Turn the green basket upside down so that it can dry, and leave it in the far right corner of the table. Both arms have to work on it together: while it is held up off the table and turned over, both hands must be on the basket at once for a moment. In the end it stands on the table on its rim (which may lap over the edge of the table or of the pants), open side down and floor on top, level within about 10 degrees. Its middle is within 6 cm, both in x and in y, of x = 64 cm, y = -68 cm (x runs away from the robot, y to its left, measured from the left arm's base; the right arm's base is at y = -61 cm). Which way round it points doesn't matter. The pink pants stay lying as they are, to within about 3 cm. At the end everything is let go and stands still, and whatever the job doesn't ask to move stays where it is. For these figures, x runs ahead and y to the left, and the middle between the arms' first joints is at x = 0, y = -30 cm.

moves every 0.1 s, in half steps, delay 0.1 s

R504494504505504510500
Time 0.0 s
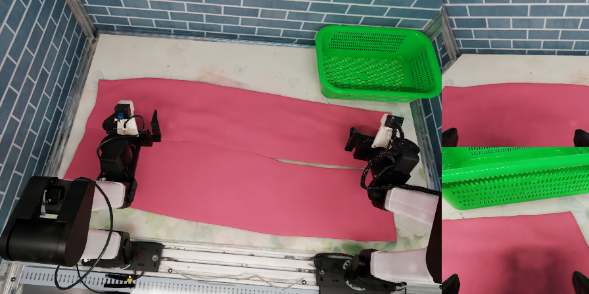C568 R613689342518546587598500480095 L445677351502519598600501497094

R507490507510508519500
R511482513515512533500
R515476517520516540500
R516470523524516546500
R514464527526516548500
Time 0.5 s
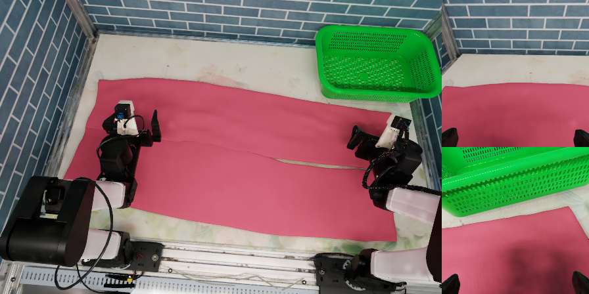C568 R615689342518545588595514473095 L445677351502519598600501497094

R515462529528514550500
R515462529529514552500
R515464529529514552500
R513464529529512552500
R513464529529512552500
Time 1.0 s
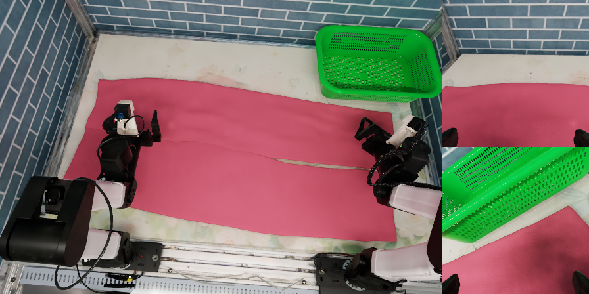C568 R618686345515539591583544467095 L445677351502519598600501497094

R514464527529510552500
R516466527529510552500
R516466527529510552500
R514466527529508552500
R514466527529506552500
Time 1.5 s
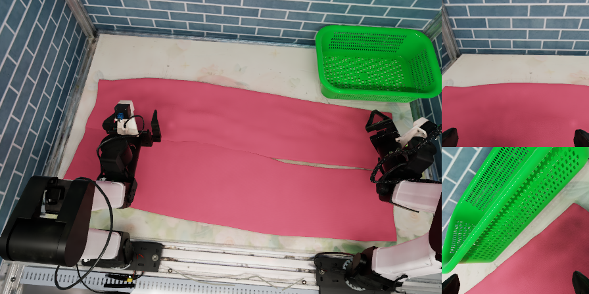C568 R620685348512532594562571467095 L445677351502519598600501497094

R514468527527506552500
R514468525527506552500
R514470525527504552500
R514472523524504550500
R512474519521502536500
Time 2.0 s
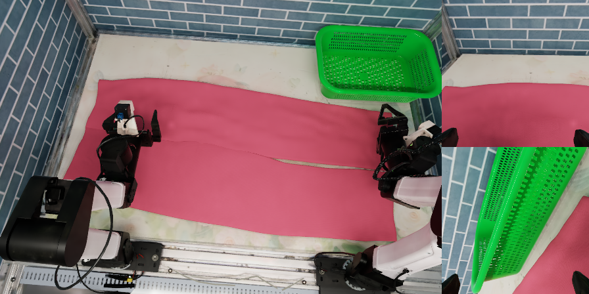C568 R623683351509525596537589473095 L445677351502519598600501497094

R510474517521502536500
R512476519521502538500
R512480517517500533500
R513480515517500533500
R511478515519500533500
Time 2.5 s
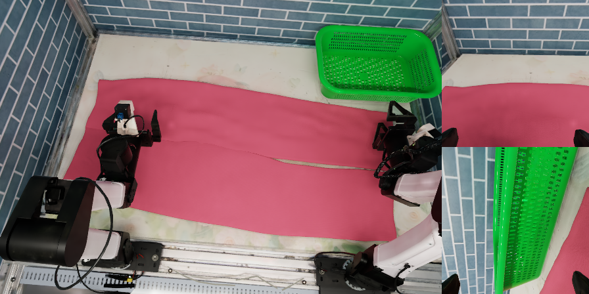C568 R625683354507519598512597480095 L445677351502519598600501497094

R509482513514500523500
R505484510511500515500
R503480506510498505500
R504482506508498501500
R504486506508498499500
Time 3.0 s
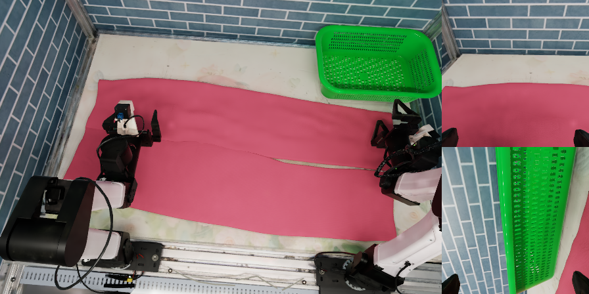C568 R625682355505516599499599484095 L445677351502519598600501497094

R504488506506500499500
R504490504
R502494502
hold
hold
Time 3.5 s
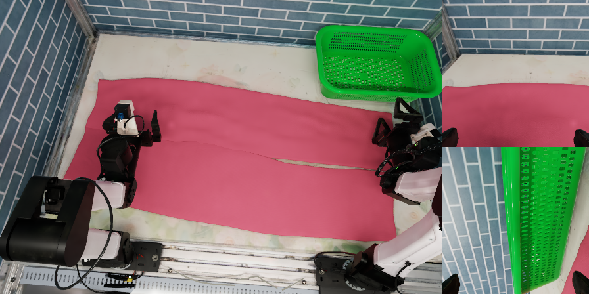C568 R626680356505513599499599487095 L445677351502519598600501497094

hold
hold
hold
R499506516502500500481
R497508532504500500482
R494512553506502499463
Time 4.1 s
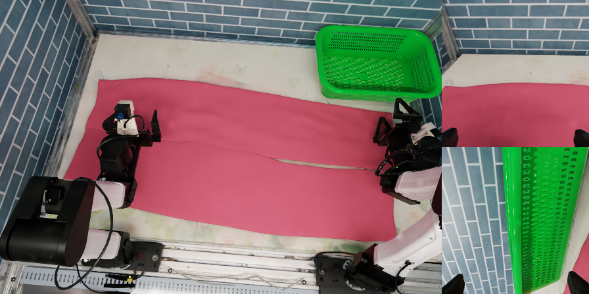C568 R626681357505512599499599488082 L445677351502519598600501497094

R491508561508502499472
R490504565510502499465
R493502563510504499479
R498500548506506499489
R499500536504506500500
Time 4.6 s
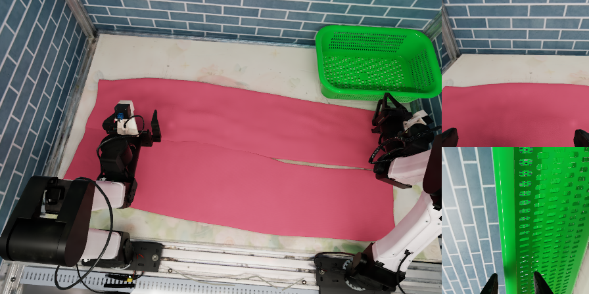C568 R626683369505508600500600492030 L445677351502519598600501497094

R498498520502504500492
R497504512500504500492
R494506504498502502474
R494506504498502502478
R492504505498502500491
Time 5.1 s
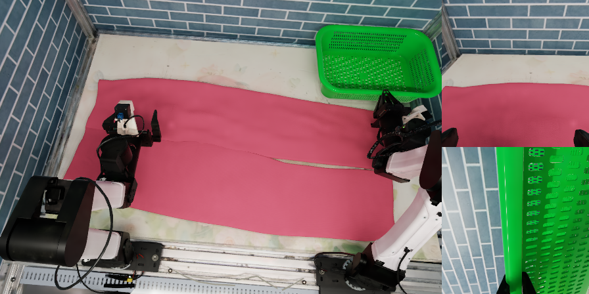C568 R627682372506505600500600495010 L445677351502519598600501497094

R492504505498502500491
R494504503498500500491
R494494499 L512490503498506500500
R492484497 L526478504494510499500
R483460487498496498491 L555454509490520499500
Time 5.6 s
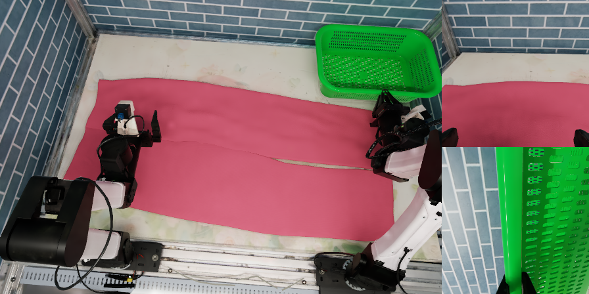C568 R626682373507505600500600495010 L445677350503521598600501497094

R474436478497494494491 L586428517488532497500
R459414461499490488491 L608428521480540498500
R448398452502486482491 L618444516468544499500
R444394451508482475491 L609470511464542501500
R444392455514478471491 L599484504464538503500
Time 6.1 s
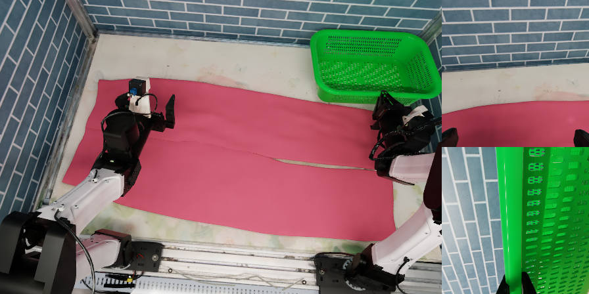C568 R621676367504513599502599487010 L462660356522524594597500477094

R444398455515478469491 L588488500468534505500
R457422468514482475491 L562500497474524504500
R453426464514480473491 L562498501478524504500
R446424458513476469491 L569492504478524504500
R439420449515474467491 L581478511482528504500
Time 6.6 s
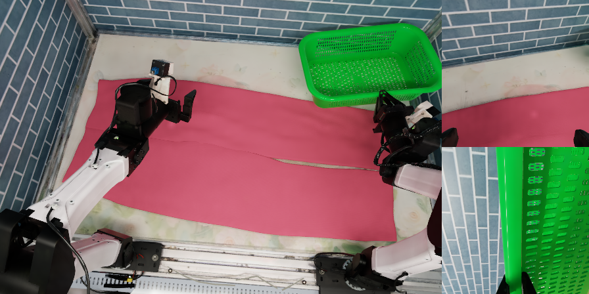C568 R613667361496513599513598488010 L476656358537538585592496462094

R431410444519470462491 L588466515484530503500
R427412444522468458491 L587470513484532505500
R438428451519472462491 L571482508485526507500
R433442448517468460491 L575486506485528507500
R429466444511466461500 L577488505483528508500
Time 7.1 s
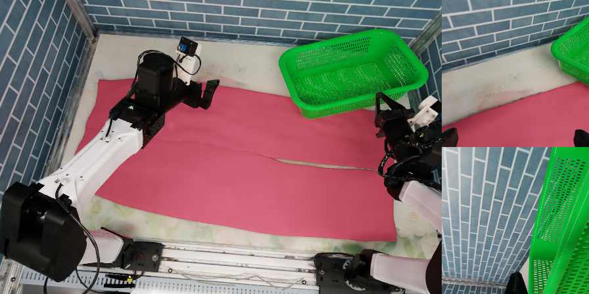C568 R603653352483507598533594499000 L491650363548546574585494448094

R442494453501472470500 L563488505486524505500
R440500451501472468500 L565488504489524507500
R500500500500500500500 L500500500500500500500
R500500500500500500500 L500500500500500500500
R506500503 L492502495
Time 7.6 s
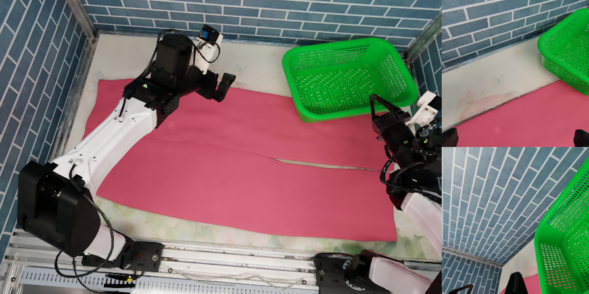C568 R595648347472505596546588509000 L501648366554552566580493440094

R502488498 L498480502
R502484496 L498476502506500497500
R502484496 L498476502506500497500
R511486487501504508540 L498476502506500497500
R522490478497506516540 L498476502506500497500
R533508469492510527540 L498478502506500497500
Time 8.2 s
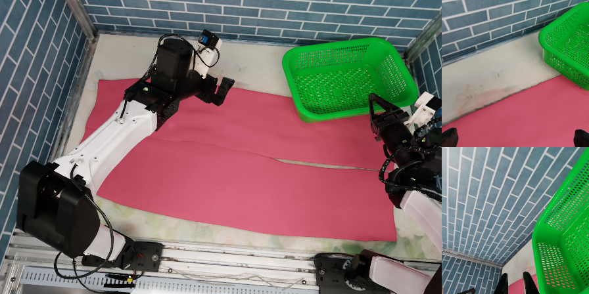C568 R596649347473506596543590506026 L500651365554554565580493440094

R541534464487512535540 L500478502506500497500
R537568467483510540540 L500478502
R532580471485510539530 L500480504
R522564480491506531513 L500486504
R517562487496504526506 L500492504
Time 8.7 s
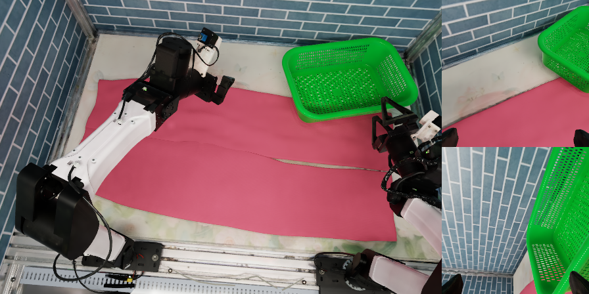C568 R604659343481510598523597494092 L500649365554552566580493440094

R515548491502504522500 L500498502
R515550491502504518500
R511536489503504514500
R509520491507502509500
R507514491507502507500
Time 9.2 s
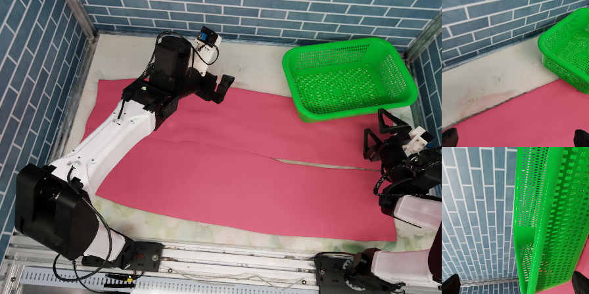C568 R607672342483513598509599488094 L500648365554552567580493440094

R507516491505502508500
R505514490504502506500
R505514490
R505514490502502504500
R505516490
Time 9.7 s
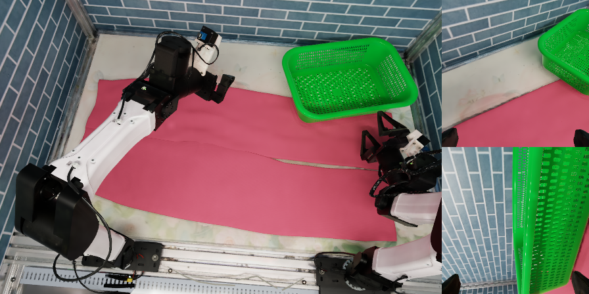C568 R608675342484511598505599490094 L500648365554551567580493440094

R505516490500500504500
R505512490
R503508488
R499502490
R497504488
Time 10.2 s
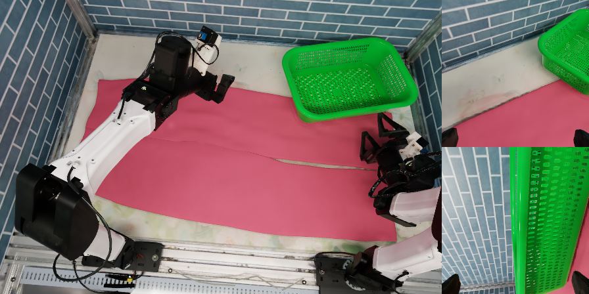C568 R609677343485510598503599490094 L500648365554551567580493440094

R499506488
R499506488
R499506490
R497504494
hold
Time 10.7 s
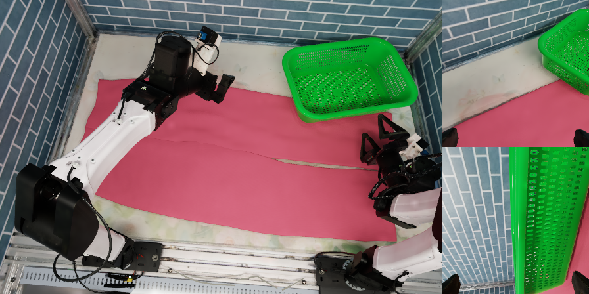C568 R609677341484510598503599490094 L500648365554551567580493440094

hold
hold
hold
R497508516500502502482
R493512531502502502482
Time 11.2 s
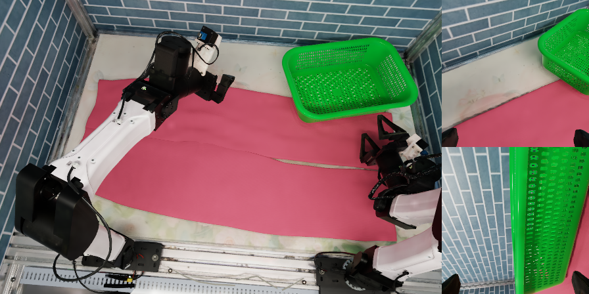C568 R608678341484510598503599490090 L500648365554551567580493440094

R490514551504502502462
R488502567510502501472
R492492571512502499466
R494490569512504499480
R497488554510506499489
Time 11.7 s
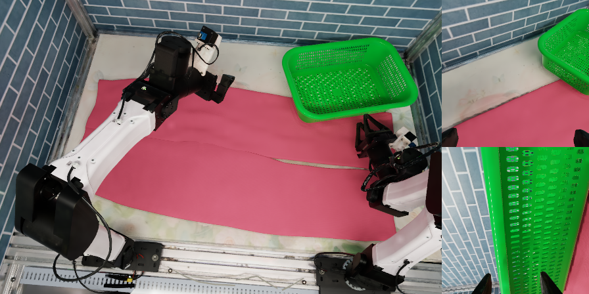C568 R606683349482511598501599489041 L500648365554551567580493440094

R498488544508506499500
R500490528506506499492
R502490522506504499492
R501492516504504500473
R499494512502502500477
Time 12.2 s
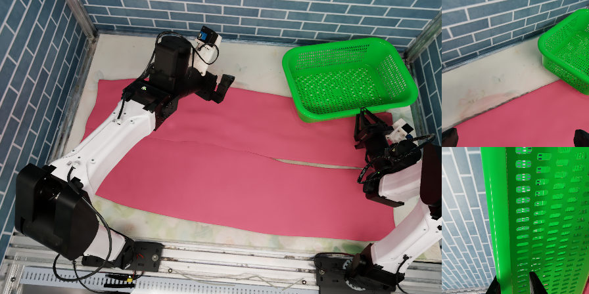C568 R606681356483506598501600494017 L500648365554551567580493440094

R497506510498502500491
R497506508498502500491
R497506508498502500491
R494490504 L506498501498502500500
R494472501498500498491 L512494501496504500500
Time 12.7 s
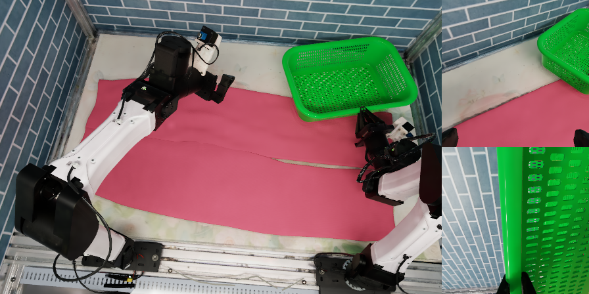C568 R606681356484505599501600496010 L500648365554551567580493440094

R485446489499498492491 L524492504494508503500
R478422480501494488491 L534502501488512505500
R474412474505492486491 L538518497485514507500
R467404469510488479491 L540526493483516510500
R461400465514484471491 L545526488483516510500
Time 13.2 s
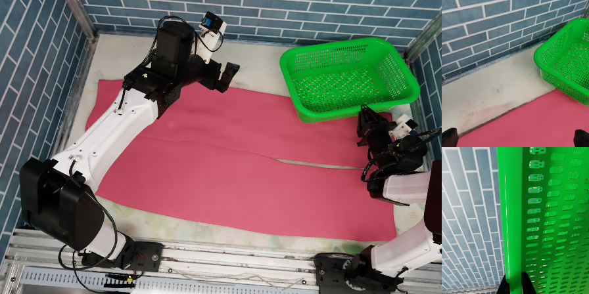C568 R603674354483510598503599490010 L503641369557550566578494438094

R454402460515480467491 L547524490483516510500
R446404454519476460491 L547524490483516510500
R442410451520472456491 L547526490483518510500
R453434462517476464491 L535532487485514507500
R450438460519474462491 L533534487485514509500
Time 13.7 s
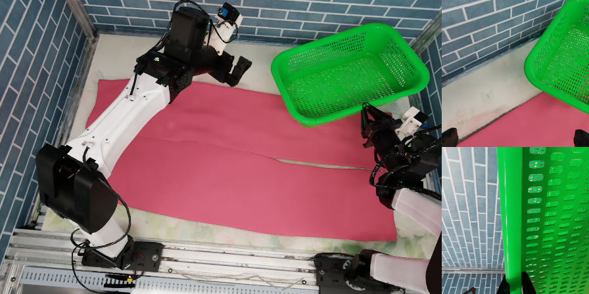C568 R596660347475510596521598495010 L511639371560553559573494432094

R448442458522472458491 L535534487483514510500
R442434453526470452491 L542528492485514509500
R437426449532466449491 L543530490485514509500
R438432451534466447491 L539534489485514509500
R442440453536464449491 L537536489485514509500
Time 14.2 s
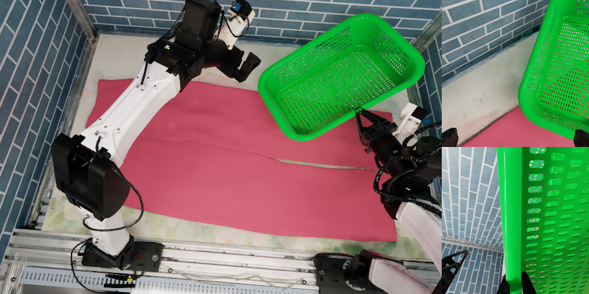C568 R587655340463513592542591504010 L517639372562556554569493428094

R444446459536466449491 L535536489485512509500
R451448462536468453491 L533538487485512509500
R457446470535472461491 L529536485485510507500
R464444473535474465491 L525536484487508507500
R468442477535476469491 L521536484487508507500
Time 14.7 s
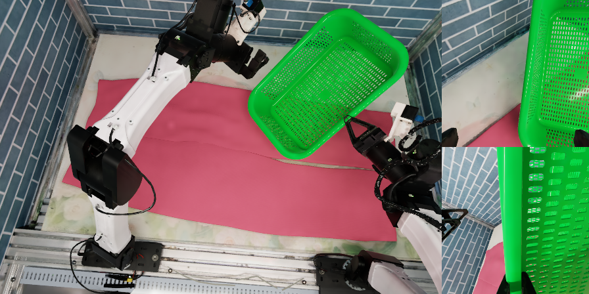C568 R579654334451517586559578518010 L522639374564559550565493425094

R470438478538478471491 L521534486489508507500
R472434480538478475491 L521534488489508507500
R475432484536482477491 L519534486489508507500
R477432484536482479491 L521534486488508505500
R475434484536482479491 L521534484488508505500
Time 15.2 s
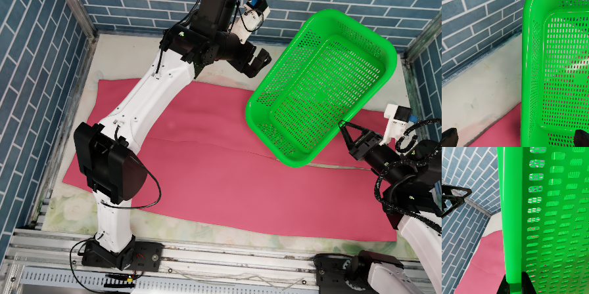C568 R576654331446518582566570528010 L524639375564560548564493424094

R477436486536482481491 L521534484488506505500
R481436490533486483491 L517534485488506505500
R485438491529488487491 L515532485488504505500
R489438493527490490491 L513532485490504505500
R490438495527490492491 L511532485490504505500
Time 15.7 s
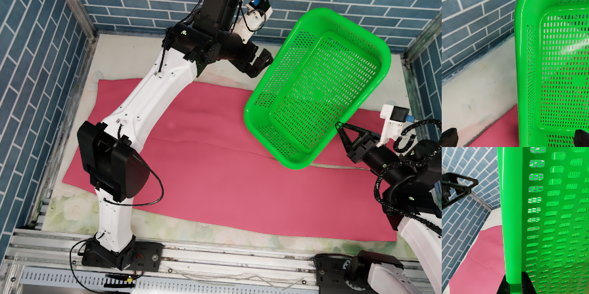C568 R574653330443518580569564534010 L525640374564561547563492423094

R492440495526492494491 L509530487490504505500
R494444495524494494491 L505524492492502505500
R496454496520496496491 L502516496
R498470500514498497491
R500488502508500499491 L500492500
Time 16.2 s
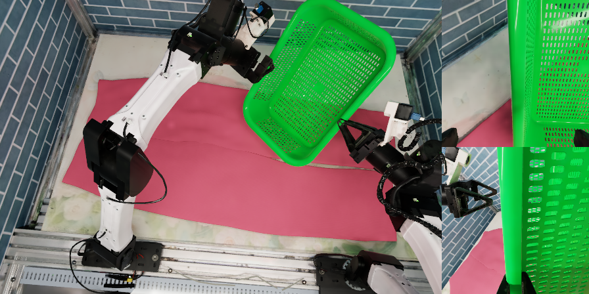C568 R573647329440512579569559543010 L526645373563565542562490422094

L500490502
R502502502 L500490502
R502508502 L500490502
R502510502 L500494502
R502510502
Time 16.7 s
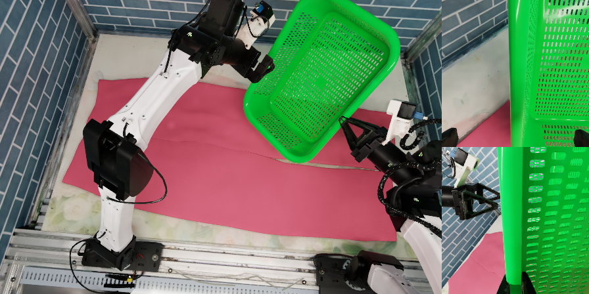C568 R573644330440509580569556545010 L526644373564564542562490422094

R502510502
R502510502
R502510502
R502508500
R502508500
R502506500
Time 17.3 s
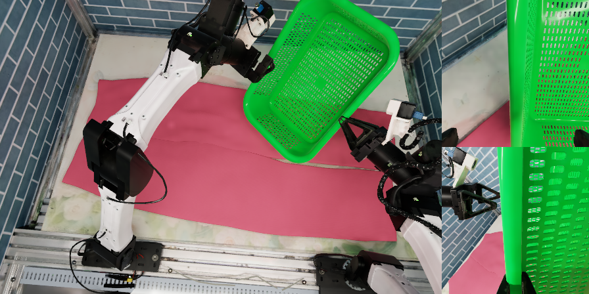C568 R573645330440510580569557545010 L527644373564564542562490422094

R500506500
R500504500
hold
hold
hold
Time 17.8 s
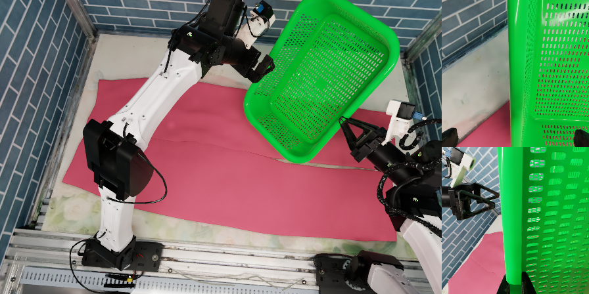C568 R573645330441510580569557544010 L527644373564564543562490422094

hold
L511506507502500498486
L523514512502500498486
L538526521502500498472
L547542528500500498479
L547548532498498498474
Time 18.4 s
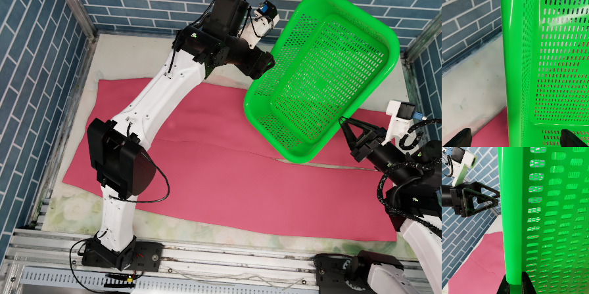C568 R573645330441510580569558544010 L530645374564563543561492421066

L543548532498498498485
L532534527498496498492
L524522522
L513512515498496496460
L507508509498496496460
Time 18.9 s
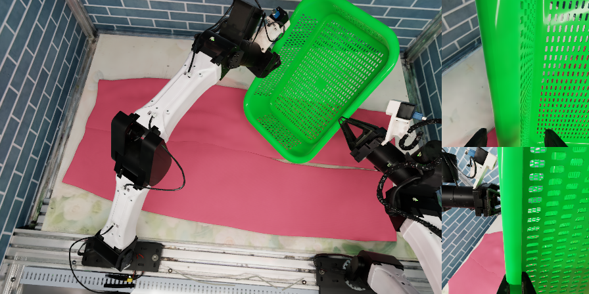C568 R573645330441510580569557544010 L537652378564564543561492421036

L503508508498496498475
L510508499498500496484
L510508499498500498484
L510508499498500498484
R502500500505500494491 L514502503503502492490
R502496500511500489491 L516498505509502487490
R504494502520502478491 L523488510518504476490
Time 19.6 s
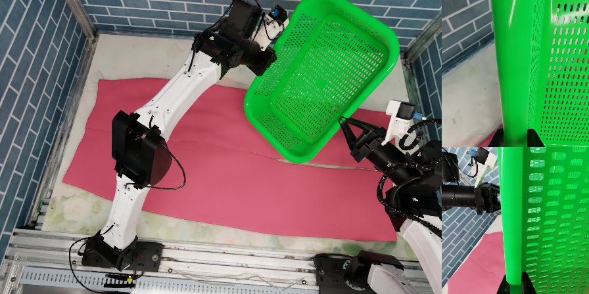C568 R573646330441511580570556544010 L537652379565562544561492422018

R504482502530502471491 L525468510527504468490
R504466504541502464491 L525438514539504461490
R504456504547502460491 L528416518544504456490
R504450504551504458491 L530406520548506454490
R504448504552504455491 L530402518550506454490
